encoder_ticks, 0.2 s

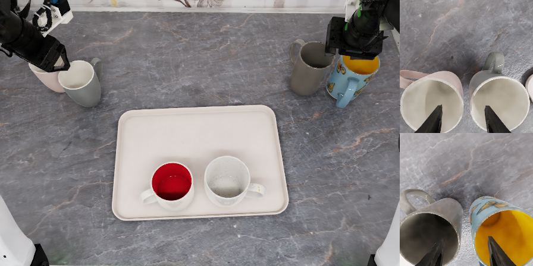R joints 2 125 117 -66 3 11, 491 -294 131, 27 -4 -96, -16 -99 0, 51. L joints 9 121 109 -65 13 35, 464 345 125, 25 -16 -96, -49 -87 2, 51. Camera 0 2 714, 44 2 -90, 2 -100 -1
2065,3471,3378,1300,2083,2169,51,2154,3425,3289,1312,2191,2450,51

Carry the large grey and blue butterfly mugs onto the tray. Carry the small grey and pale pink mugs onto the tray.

2064,3478,3361,1325,2081,2171,52,2145,3432,3264,1341,2176,2435,52
